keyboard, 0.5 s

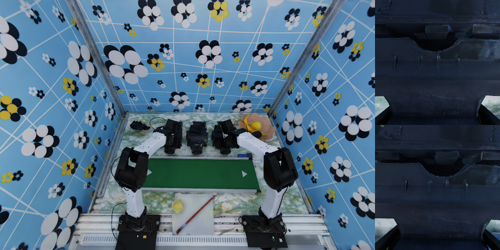R 234 848 520, -1 93 37, 100 0 2, 92. L -105 847 522, 2 93 38, 100 0 -5, 92. Camera 923, 0 78 62, 100 0 0

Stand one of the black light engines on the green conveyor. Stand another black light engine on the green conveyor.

R> r3 x55 L> d1 r4 s1 x56
